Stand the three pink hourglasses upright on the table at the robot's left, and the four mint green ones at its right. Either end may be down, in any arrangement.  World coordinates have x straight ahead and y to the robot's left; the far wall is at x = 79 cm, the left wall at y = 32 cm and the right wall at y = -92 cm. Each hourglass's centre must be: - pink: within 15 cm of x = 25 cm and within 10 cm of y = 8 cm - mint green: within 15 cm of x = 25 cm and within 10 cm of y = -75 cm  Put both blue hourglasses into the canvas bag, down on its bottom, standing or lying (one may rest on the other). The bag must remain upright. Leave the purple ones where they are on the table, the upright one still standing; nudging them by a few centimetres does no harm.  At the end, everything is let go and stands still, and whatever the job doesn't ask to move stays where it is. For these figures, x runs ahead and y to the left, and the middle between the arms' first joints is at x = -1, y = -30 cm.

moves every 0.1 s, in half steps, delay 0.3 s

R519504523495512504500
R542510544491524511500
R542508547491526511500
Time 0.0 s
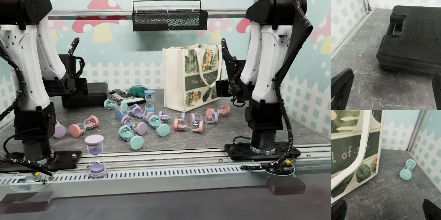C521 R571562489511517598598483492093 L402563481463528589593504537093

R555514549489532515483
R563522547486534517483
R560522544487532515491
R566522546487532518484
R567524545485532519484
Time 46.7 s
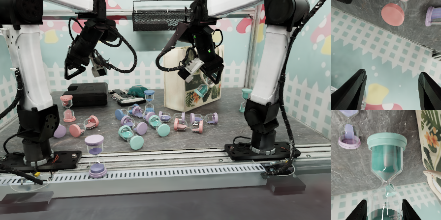C521 R550550461536586536466476591042 L417544449440579514524534409060

R595498490506484453490 L521556459488458481500
R599498492506482448490 L522556457486456480500
R586498491507484456490 L518548460487462483500
R588500490505486450490 L522552457487458483500
R590502491507486447490 L526554455486456480500
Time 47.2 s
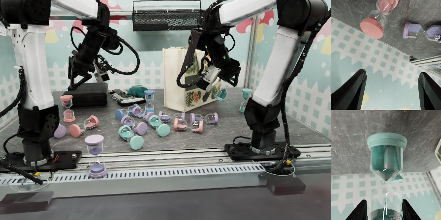C521 R563552460549577541454482587042 L420551446446584501543529415060

R576504492506488453490 L521546459487462483500
R566518489505490455490 L524548461487460483500
R553526496507490460490 L527546465488460484500
R551534495506494462490 L526544466488462484500
R539532497507496472490 L528546467488460484500
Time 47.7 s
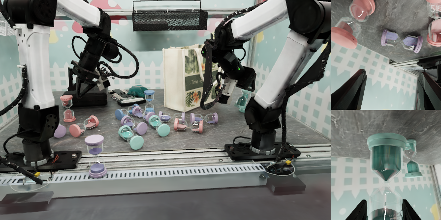C521 R578557458562563547444494583042 L423559441456589485564520426060

R523522504511498481490 L528544467488460484500
R514520503510500487490 L527542469487462486500
R514514499507502488490 L523534472488470489500
R516510495505502487490 L521530475490472490500
R517508491503504486490 L518528476490474490500
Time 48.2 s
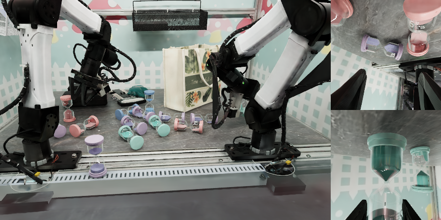C521 R583566457567555550440499580042 L427566438467591474579511439060

R519508488501504487490 L517526475490476490500
R519508488501504487490 L517526475489476491500
R520506486502504488490 L517526475489478491500
R518508485502504488490 L517526475489478491500
R518506485501504487490 L513522477489480491500
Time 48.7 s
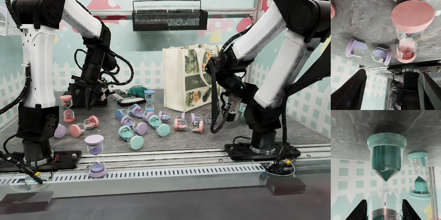C521 R582569458567555551440499580042 L429569437473591469585507448060

R518502485501504487490 L509516480491484492500
R518498485500504488490 L508512482491488495500
R519498483500502488490 L506510481492492498500
R519498483500502488490 L506508481492492498500
R515498486500502491490 L505508480492494498500
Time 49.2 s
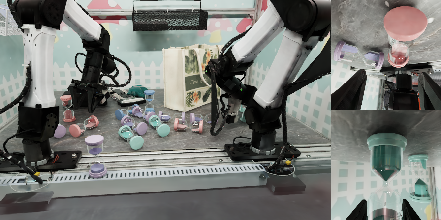C521 R583570459567554551440499580042 L431572436479592466589503455060

R510498490498502495490 L505506482492494498500
R506498494 L504504489494496499500
R505498496 L501502494
R504498498 L500500496
L498498496
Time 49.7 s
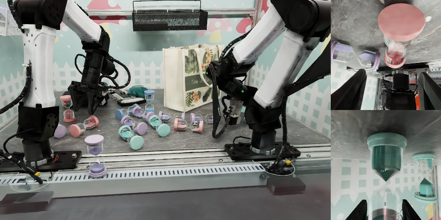C521 R584571457570551550441501581042 L432573434481591463591501458060

L498498496
L498498496
L498498496
hold
hold
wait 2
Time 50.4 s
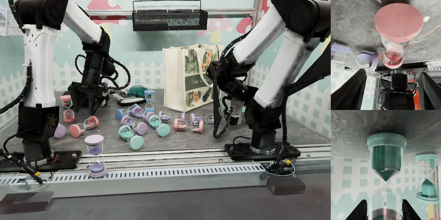C521 R585570457570551550441502581042 L432573433482591462591501458060

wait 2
R499502502500500500522 L502518501503498499500
R499504502500500500522 L503538499503496499500
R499502502500500500520 L503550499
R497504501 L505554507505496498500
R488492493 L506552510506498497500
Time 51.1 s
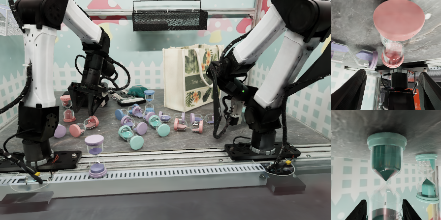C521 R585570457571550550442502581062 L431575431481590460591501459060

R479480488 L506550513508498498500
R473466482 L506542513509498496500
R473460482 L505536515509498496500
R480464479 L505528515509498496500
R488472477 L505522515506498497500
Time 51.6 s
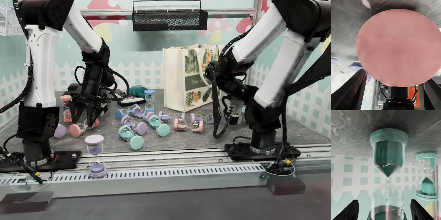C521 R584569456571550550441503581063 L431582429481589458591501459060

R491478479 L506514513506498497500
R492482482 L506510513
R490482485 L506508510
R489482487 L506508510
R491484488 L506508510
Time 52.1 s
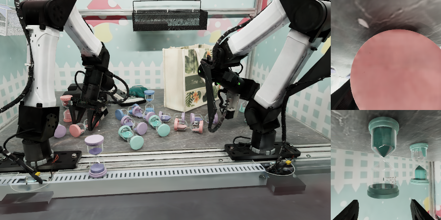C521 R579562454570550551441501581063 L431586430481590460591501459060

R493488489 L504506509
R496492491 L503504506
R497496494 L502502504
R498496496
R497498498
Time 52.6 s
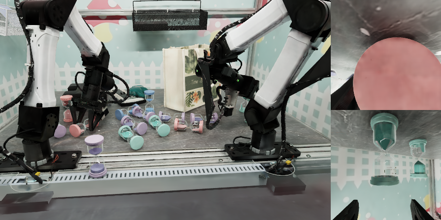C521 R578560452570550550441500581063 L431586431482591462592501460060

R496498500
R494498499
R496498500
hold
hold
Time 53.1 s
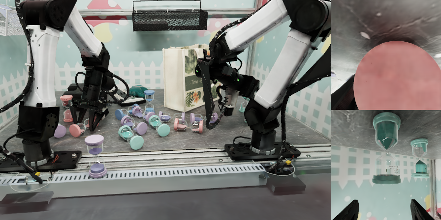C521 R578559452571550550442501581063 L431587431483591462592501460060

hold
hold
hold
L500500500500500500460
L500500500500500500460
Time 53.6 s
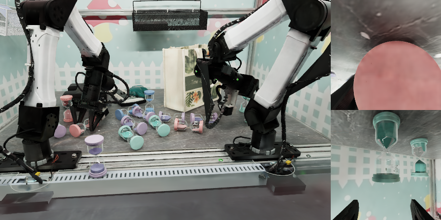C521 R578559452571550550442501581063 L431587431483591462592501460060

L500500500500500500460
L499500502500500500467
L499500502499502502467
L499500502500502500467
R481502489505504516500 L499480502
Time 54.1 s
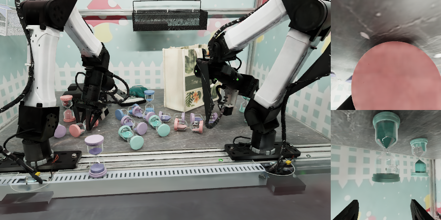C521 R578559452571550550442501581063 L431587431483591462592501460034

R463500479508510530500 L499460502
R451500472511514541500 L500432500
R452502468511520545500 L498408496
R471508470505518535500 L494416490
R471510470505520532500 L481412489509500496490
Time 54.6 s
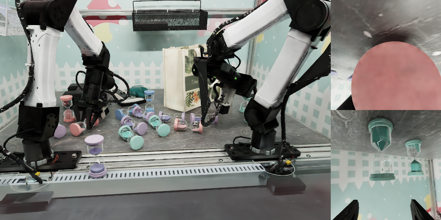C521 R572558451565556551443491582063 L432584432483591462592501460034

R468510471505520535500 L468414487516500493490
R466508474506518533500 L466418490518500492490
R461510476509520537500 L459430500529502489490
R455510474509524542500 L455446507536502486490
R444512473510526547500 L447460512543502485490
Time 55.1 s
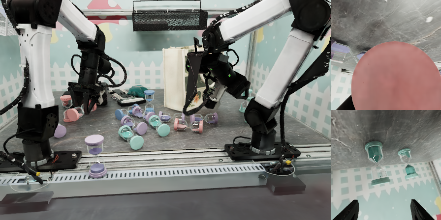C521 R565559447556567549454476586063 L429569433487594469593501463034

R441512474511528550500 L446472513548504484490
R440516473511530550500 L452482519552506486490
R439516474511532550500 L456486528555508485490
R435516477512532553495 L459486536557508484490
R432514478511532554495 L460486542560508483490
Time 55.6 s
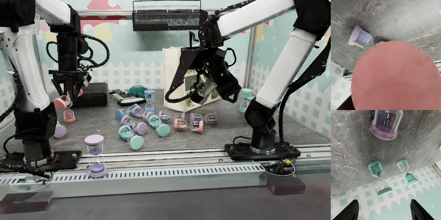C521 R555560443543576548473460588063 L418561433496600492595502469034

R429514480512532555500 L462486547563510485490
R426512481513534558500 L462484550565510486490
R423510482513534558500 L464482555566512489490
R422508483512534560500 L461480561568512490490
R422506483512534560500 L457480568570512489490
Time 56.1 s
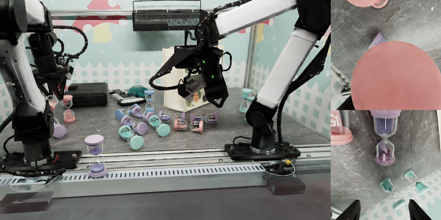C521 R543562438528583547499451587058 L408561435505598521597501474034

R422506483512534560500 L452478572572512490490
R420504482510534559500 L448478579576514492490
R422504483509534561500 L445476584577516493490
R424506484508534560500 L445482588576518492490
R424506484508534560500 L444484590577520493490
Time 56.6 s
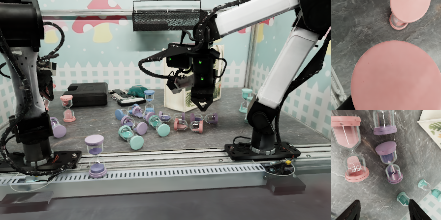C521 R532564434513586550525449582058 L399562439512588547598498480034

R427508484509534558500 L451486590576520495490
R429510483509534558500 L453486586577520498490
R432510487510536556500 L464500576569518500490
R434508490511536557500 L468512565562516505490
R452504500509530544500 L480498548548514509490
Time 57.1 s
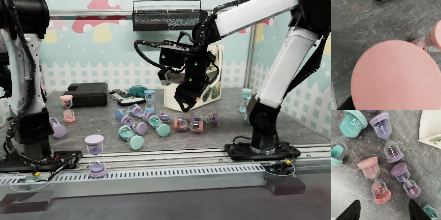C521 R518564429492584553555459573058 L388569451523564573597490478034

R454504499511530545500 L486496536539512513490
R454504499510530547500 L489494528533510514490
R462506499510524540500 L494496519527508513490
R463510500510526540500 L498502512522506510490
R462510502510526543500 L499500511519504511490
